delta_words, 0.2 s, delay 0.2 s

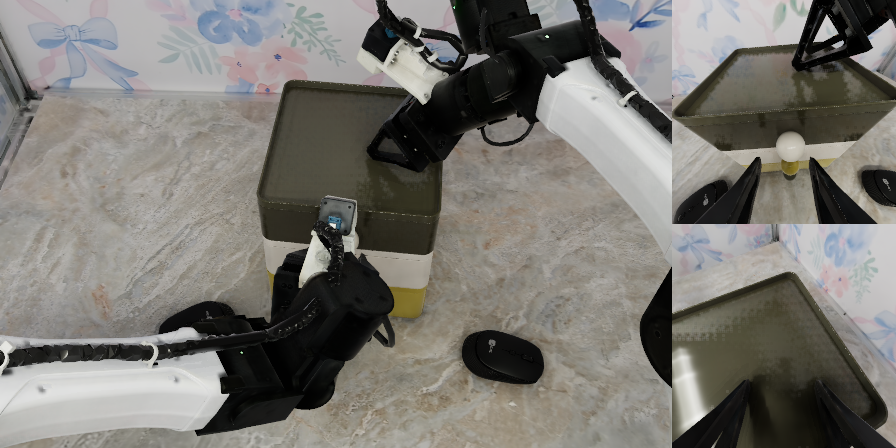R 63 556 564, -58 73 36, 54 0 84, 68. L -4 606 420, 14 38 91, 98 6 -17, 48. Camera 778, -1 79 61, 100 1 0

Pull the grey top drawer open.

R right 1 down 6 near 2 tipnear 1 ccw 1 tipright 1 close 1 L right 10 up 6 away 13 tipaway 1 cw 2 tipright 2 open 1
